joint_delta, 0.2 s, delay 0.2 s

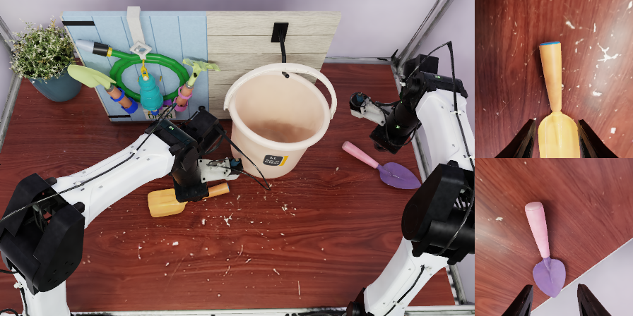R joints -13 115 100 -64 4 -63, 410 -415 117, 13 -11 -99, 74 -65 17, 43. L joints -41 113 88 -58 3 39, 301 41 73, 4 -12 -99, -98 -19 -2, 45. Camera -7 -7 861, 44 -6 -90, -2 -100 5

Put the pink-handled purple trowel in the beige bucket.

R535616584405563464501 L499502502484499496501
